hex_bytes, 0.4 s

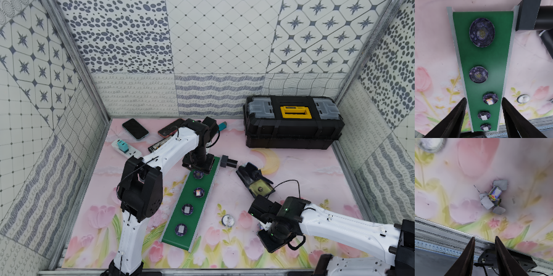R 215 823 224, 1 100 -1, 89 0 46, 30. L -30 779 477, 1 100 3, 95 0 -33, 56. Camera 887, 0 77 64, 100 0 0

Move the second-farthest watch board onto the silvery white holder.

8318508117F680E52DA8E8B47C287280480E7FF5AD
